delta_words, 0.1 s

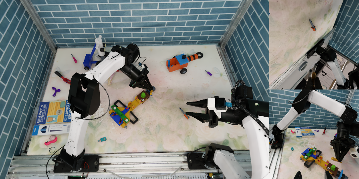R 191 550 246, -97 10 22, 20 -18 96, 32. L 68 678 410, 73 54 -41, 64 -76 13, 5. Camera 833, -1 86 51, 100 1 0

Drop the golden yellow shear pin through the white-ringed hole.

R open 1 L right 1 up 25 away 16 tipnear 10 ccw 5 tipright 6 close 5
